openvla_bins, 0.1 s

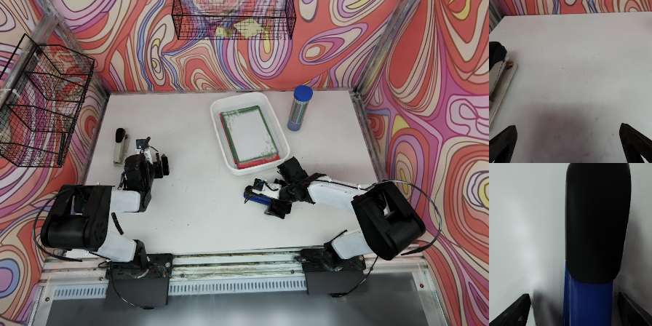R 91 140 934, -48 35 81, 26 -82 51, 80. L -342 -19 956, -15 -53 83, 99 -6 14, 91. Camera 900, 1 -49 -87

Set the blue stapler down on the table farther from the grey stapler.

128 128 128 128 128 128 223 128 128 128 128 128 128 255
